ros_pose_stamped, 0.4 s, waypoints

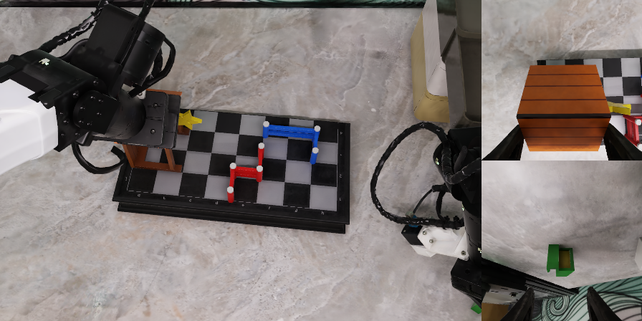R 168 -338 64, -25 -35 -90, 82 -58 0, 51. L 368 133 154, 50 -6 -86, -11 -99 0, 77. Camera -24 -11 731, 50 1 -87, 1 -100 -1
right_pose: {position: {x: 0.1682, y: -0.3382, z: 0.0645}, orientation: {x: 0.866, y: 0.448, z: -0.196, w: 0.101}}
right_gripper: {position: 0.0512}
left_pose: {position: {x: 0.3684, y: 0.1333, z: 0.1540}, orientation: {x: 0.964, y: -0.052, z: 0.259, w: 0.016}}
left_gripper: {position: 0.0771}

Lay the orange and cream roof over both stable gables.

right_pose: {position: {x: 0.1680, y: -0.3381, z: 0.0646}, orientation: {x: 0.866, y: 0.448, z: -0.196, w: 0.100}}
right_gripper: {position: 0.0519}
left_pose: {position: {x: 0.3678, y: 0.1332, z: 0.1513}, orientation: {x: 0.965, y: -0.050, z: 0.258, w: 0.016}}
left_gripper: {position: 0.0357}
